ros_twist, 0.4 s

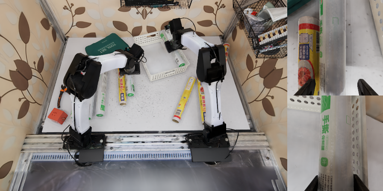R 564 -169 85, 54 2 -84, 32 -93 19, 47. L 402 88 60, 44 4 -90, 8 -100 -1, 66. Camera -194 17 839, 48 -1 -88, -1 -100 0

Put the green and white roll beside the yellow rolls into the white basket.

right_twist: {linear: {x: 0.001, y: -0.006, z: -0.055}, angular: {x: -0.03, y: -0.01, z: 0.01}}
right_gripper: {position: 0.060}
left_twist: {linear: {x: 0.004, y: -0.016, z: -0.039}, angular: {x: 0.00, y: 0.00, z: 0.00}}
left_gripper: {position: 0.066}
